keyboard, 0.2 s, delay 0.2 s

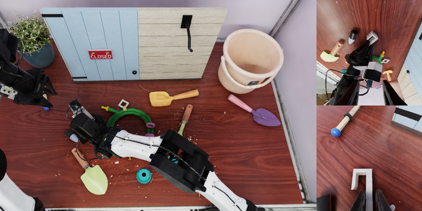R -228 839 342, -49 64 60, 78 1 62, 16. L -294 668 344, 38 92 2, 9 -6 99, 37. Camera 861, 5 90 44, 100 -5 0

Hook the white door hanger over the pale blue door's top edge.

R> r2 x16
